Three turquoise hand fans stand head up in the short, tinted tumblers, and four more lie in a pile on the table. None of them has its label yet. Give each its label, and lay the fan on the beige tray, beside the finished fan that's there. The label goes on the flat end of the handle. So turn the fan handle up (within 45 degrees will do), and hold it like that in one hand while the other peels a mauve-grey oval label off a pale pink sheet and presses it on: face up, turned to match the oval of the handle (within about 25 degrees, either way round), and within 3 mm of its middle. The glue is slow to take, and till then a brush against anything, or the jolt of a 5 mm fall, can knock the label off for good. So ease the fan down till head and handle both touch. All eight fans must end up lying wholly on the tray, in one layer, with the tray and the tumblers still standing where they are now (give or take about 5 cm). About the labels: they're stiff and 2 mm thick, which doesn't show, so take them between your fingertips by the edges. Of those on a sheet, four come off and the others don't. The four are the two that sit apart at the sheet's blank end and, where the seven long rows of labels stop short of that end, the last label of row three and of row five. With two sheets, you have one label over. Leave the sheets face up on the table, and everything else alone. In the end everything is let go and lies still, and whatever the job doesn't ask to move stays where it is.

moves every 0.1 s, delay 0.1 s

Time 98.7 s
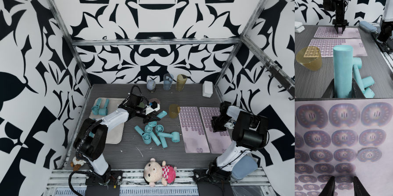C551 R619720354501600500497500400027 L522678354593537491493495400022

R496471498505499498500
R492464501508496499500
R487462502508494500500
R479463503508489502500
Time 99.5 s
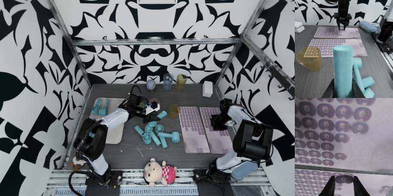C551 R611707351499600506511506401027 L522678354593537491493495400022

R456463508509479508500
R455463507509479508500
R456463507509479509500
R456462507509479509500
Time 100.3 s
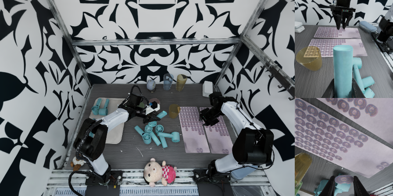C551 R588692354483598510548517414027 L522678354593537491493495400022

R455461502510479510500
R454461502510479510500
R454461501509479511500
R454460501509479511500
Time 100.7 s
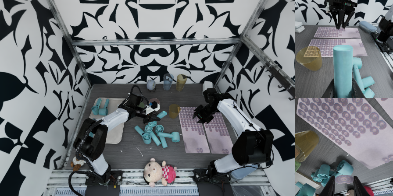C551 R575685354475596510563524426027 L522678354593537491493495400022

R454462500509479511500
R453466499508479511500
R453468499507479510500
R453468499507479511500
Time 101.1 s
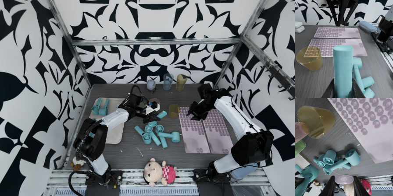C551 R563676355467594510574533442027 L522678354593537491493495400022

R453467499507478511500
R453467498507478511500
R453467497507478511500
R452468495507478511500
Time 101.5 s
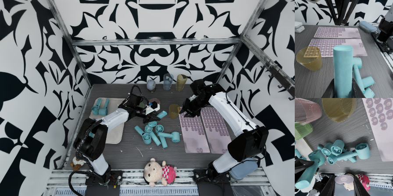C551 R551669355459591507582540460027 L522678354593537491493495400022

R455470495507479511500
R465475495505484510500
R469478496505486509500
R471481496505488509500
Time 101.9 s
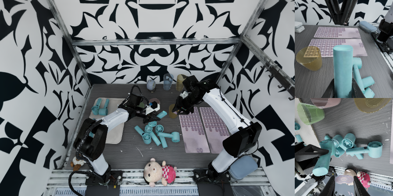C551 R540664355454589503586546476027 L522678354593537491493495400022

R470481497505488509500
R472483498505490509500
R475485500505492508500
R478486500505494508500
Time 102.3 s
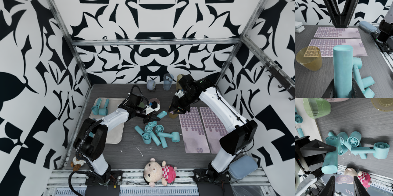C551 R535663355451587500586548484027 L522678354593537491493495400022

R479486501505495508500
R480488502505496508500
R481490502505496507500
R481492501504497507500
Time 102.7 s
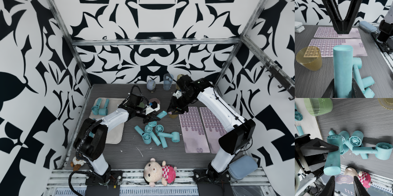C551 R533663354451587499586549487027 L522678354593537491493495400022

R483493501504497506500
R485493501503498506500
R487492501503498506500
R488492501503498506500
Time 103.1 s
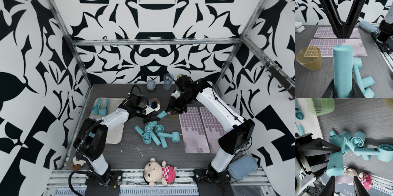C551 R531663354450587499586549489027 L522678354593537491493495400022

R488492500502499506500
R488492500502499506500
R490492499502499505500
R493493499502499504500
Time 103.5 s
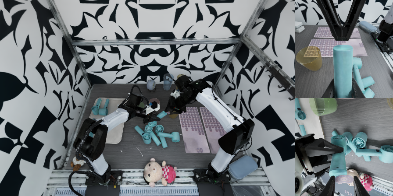C551 R529663355449586500585551490027 L522678354593537491493495400022

R496494499
R499495499
R500496499
R501496499
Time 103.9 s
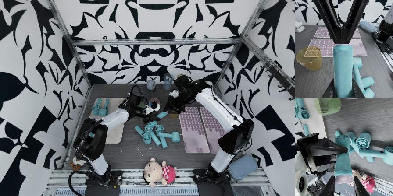C551 R528663355446584500584553491027 L522678354593537491493495400022

R502496499
R501496499
R501497499
R501498499
hold
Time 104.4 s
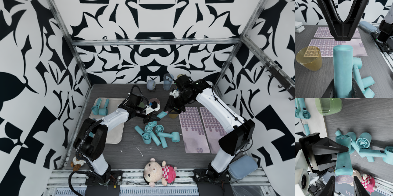C551 R528662355446584501584554491027 L522678354593537491493495400022

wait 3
R500501501
R500502503
R499503503
R498504503
R498505503
R497505503
R497506503
R497507503
R498507503
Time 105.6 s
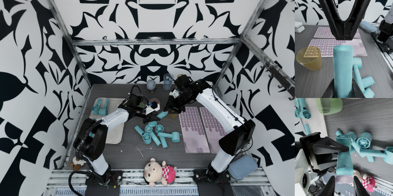C551 R527661355446584501584554491027 L522678354593537491493495400022

R498507503
R498506503
R498505503
R499505503
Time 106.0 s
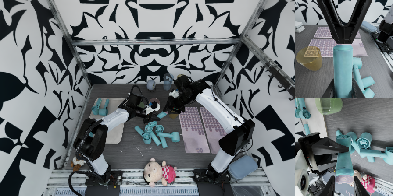C551 R527662354446584501584554491027 L522678354593537491493495400022

R499504503
R499504503
R499503503
R500503502
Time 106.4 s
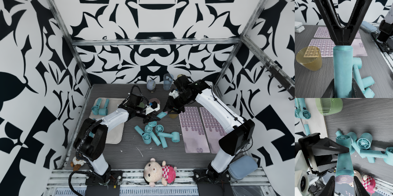C551 R527662355445584501583554491027 L522678354593537491493495400022

R500504502
R500504501
R500504501
R500503501
R500503501
R500502501
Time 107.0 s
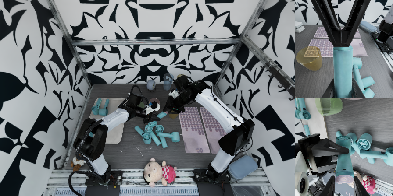C551 R527663355446584501584554491027 L522678354593537491493495400022

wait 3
R499500500
R498502501
R498503500
R498504500
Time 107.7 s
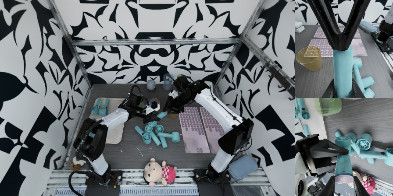C551 R527663355446584501584554491027 L522678354593537491493495400022

R498503500
R499502500
hold
hold
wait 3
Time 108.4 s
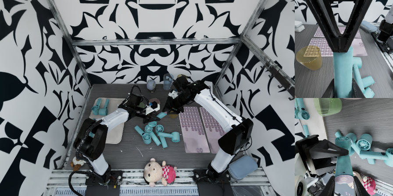C551 R526664355446584501584554491027 L522679354592537491493494400022

hold
hold
hold
R499500499500500500514
R499500499500500500509
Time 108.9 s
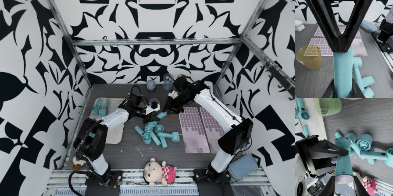C551 R526665356446584501584554491029 L522679354592538492493494400022

R499499499499500501505
R497498498 L502498498
R498498498 L502498498
R498498498 L502498498
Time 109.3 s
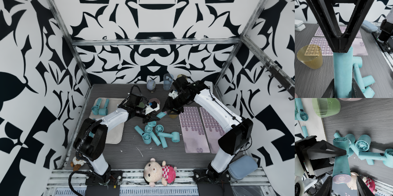C551 R527665356447585502584553491037 L521679355592538492494494400022

R498498498 L502499498
R498498498499499502505 L502499498
R498498498499499501505 L502499499
R498498498 L502499499
hold
R504500503 L496504501
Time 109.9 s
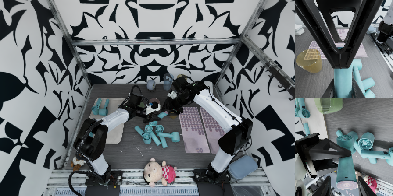C551 R525664354445583499583555491041 L523677354593535490491497400022

R504501504 L495505502498498502490
R505501504 L496505501498498502490
R504501504 L497505501498499502490
R508496501 L497505500498499502490
R512491498500500498500 L497504501
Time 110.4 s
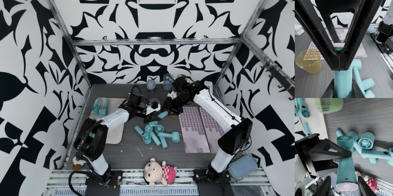C551 R525664355445584499583555491041 L523677353593535490491496400022

R515484500 L498503501
R518478503501500499500 L498503502
R526491500499506497500 L487505506496493505490
R534507493496511495500 L476508510492488510490
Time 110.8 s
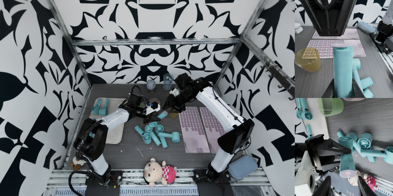C551 R528659356445584502583555490041 L522678353593536490491494401022

R541519486493515493500 L464509513488482513490
R544515484495517494500 L459505514487480515490
R542510486498517495500 L457499514488479515490
R541511487498517495500 L457498514488479515490
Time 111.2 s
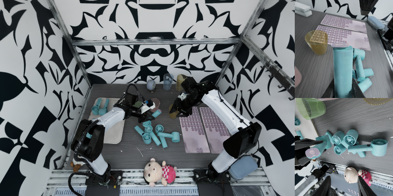C551 R540666352452587500585547475041 L512682358588547500509483402022

R540513488498518494500 L456499515488478515490
R539516489497518494500 L455500515488478515490
R528510493499513496500 L469499509491484511490
R528510492499512496500 L469499510492484511490
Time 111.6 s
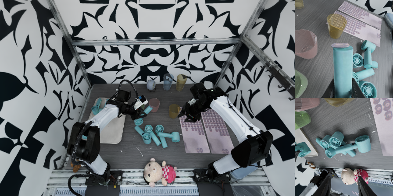C551 R552671348457590503581540458041 L498683365579560512533475409022

R530512491499513495500 L467499511491483512490
R526510491499511496500 L471497511494486510490
R528510490499512495500 L467499514493484510490
R530512489499513495500 L465504515491483511490
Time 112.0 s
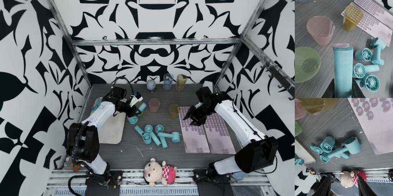C551 R560674345461592505578536448041 L489683369571568519548473417022

R527512489498512495500 L471505512492486510490
R530512488498513495500 L469508515491485511490
R532514488498514495500 L467512515489484512490
R538519484497517494500 L461514519488481513490
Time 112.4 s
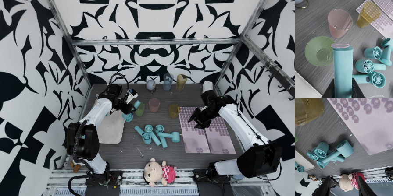C551 R567678342465593507572531438041 L480683374561575524562473426022

R540519483497517493500 L458514521488479514490
R539519483497517492500 L457515520487479514490
R539519483497517492500 L458516519487480514490
R539520483496517492500 L458516519486480514490
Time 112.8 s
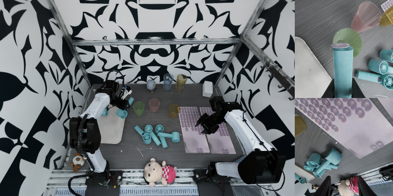C551 R579684338472596508561524425041 L468686382547584527577475442022

R540520482496517492500 L458517517486480515490
R540521482497517492500 L458517516485479515490
R540521481497517492500 L458518514485479515490
R539520482497517491500 L457518513485479515490
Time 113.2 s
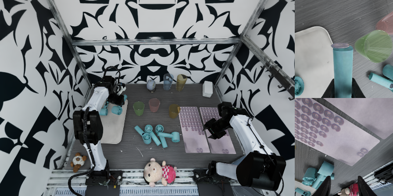C551 R591691333479597508546517413041 L457689391532591525589480460022

R539520482497516491500 L456519512484479515490
R539521482496516491500 L458520511485480515490
R540521481496516491500 L460521509486481514490
R540521481496516490500 L465524509488484512490
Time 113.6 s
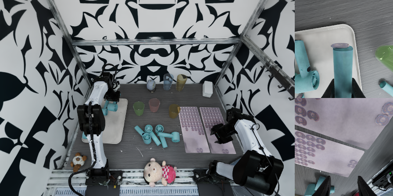C551 R603697328487599507529511405041 L445694399516597520597488479022

R540521480496516490500 L470525511490486511490
R539522480496515490500 L479519505492490508490
R538522481496515491500 L487512498494494506490
R533524483496512492500 L492506492495496504490
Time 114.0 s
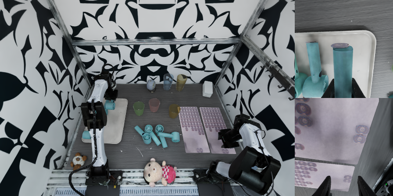C551 R615703323495600506510506401041 L438700405507598516599494491022

R529524486497510493500 L494502493496497504490
R519517490498506494500 L494502494497498504490
R514517492498504495500 L494502494497498504490
R510518494499502496500 L496502496498499503490
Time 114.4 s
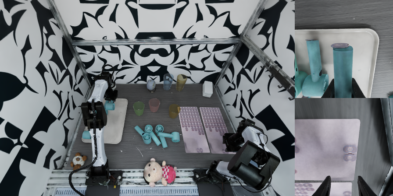C551 R623709320500600504499504400041 L437700404506599515600495492022

R508517492498502498500 L497502496
R505516493 L499501498
R503514495 L500501498
R501514494
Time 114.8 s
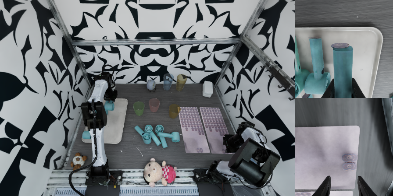C551 R625713319501600504496504400041 L436700403504599514600497493022

R500512493
R499511492497499499500
R498510491497499500500
R497511490496499500500
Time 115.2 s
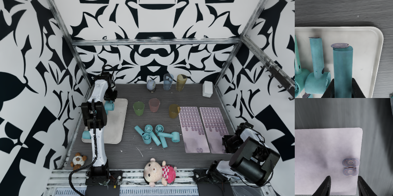C551 R625716319502600504496504400041 L436700403504599514600497493022

R497510490496499500500
R498508491496500500500
R498506492497500500500
R499504492
